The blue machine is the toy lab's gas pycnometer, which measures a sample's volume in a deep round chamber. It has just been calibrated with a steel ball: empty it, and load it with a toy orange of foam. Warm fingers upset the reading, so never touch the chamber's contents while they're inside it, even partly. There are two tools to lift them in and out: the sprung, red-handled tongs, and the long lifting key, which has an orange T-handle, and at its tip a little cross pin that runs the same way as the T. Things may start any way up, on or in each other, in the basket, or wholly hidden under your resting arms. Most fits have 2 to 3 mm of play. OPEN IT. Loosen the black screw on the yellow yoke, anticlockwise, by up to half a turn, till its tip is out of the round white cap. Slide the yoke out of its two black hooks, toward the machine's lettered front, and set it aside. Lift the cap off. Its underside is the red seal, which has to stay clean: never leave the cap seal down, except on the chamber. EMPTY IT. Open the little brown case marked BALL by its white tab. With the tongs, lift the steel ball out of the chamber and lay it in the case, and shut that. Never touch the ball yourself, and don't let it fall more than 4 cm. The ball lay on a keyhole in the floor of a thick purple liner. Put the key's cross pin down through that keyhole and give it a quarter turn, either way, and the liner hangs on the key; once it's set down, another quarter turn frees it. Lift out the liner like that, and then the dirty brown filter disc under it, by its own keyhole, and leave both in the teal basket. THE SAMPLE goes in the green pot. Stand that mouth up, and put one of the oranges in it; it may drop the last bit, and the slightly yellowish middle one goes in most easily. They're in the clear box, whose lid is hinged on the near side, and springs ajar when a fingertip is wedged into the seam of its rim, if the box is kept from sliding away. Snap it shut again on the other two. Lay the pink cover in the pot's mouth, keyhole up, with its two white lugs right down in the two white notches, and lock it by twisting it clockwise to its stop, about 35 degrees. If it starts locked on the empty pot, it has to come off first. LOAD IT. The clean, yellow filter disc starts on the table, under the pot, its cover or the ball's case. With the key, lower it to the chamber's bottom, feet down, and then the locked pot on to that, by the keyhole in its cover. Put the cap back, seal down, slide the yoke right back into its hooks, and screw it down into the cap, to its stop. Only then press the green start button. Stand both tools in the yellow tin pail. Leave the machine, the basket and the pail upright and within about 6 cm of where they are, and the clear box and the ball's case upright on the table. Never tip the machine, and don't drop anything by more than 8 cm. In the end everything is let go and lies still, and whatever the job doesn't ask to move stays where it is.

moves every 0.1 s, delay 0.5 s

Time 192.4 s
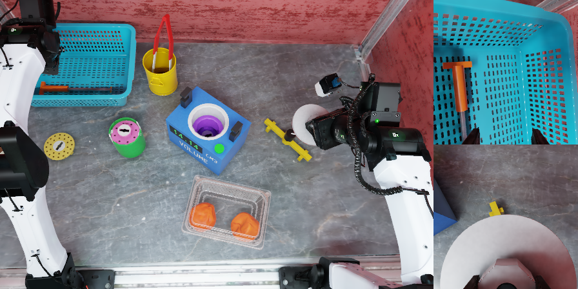C567 R567664337477580556593500538036 L394677387455578543501452588036

L495522491490497503500
L495517491491498503500
L496515492492498503500
L496515492492498503500
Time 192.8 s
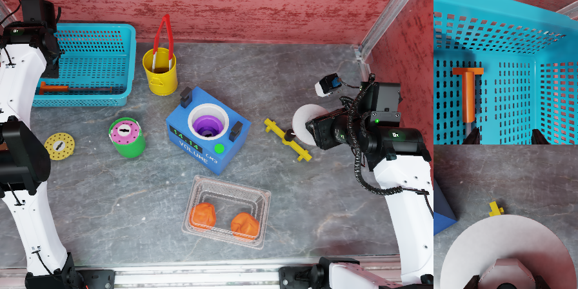C567 R567664337477580556593500538036 L393682386455580539498456590036

L496517493492498503500
L496518492492498503500
L496515491492498503500
L496512491493498503500
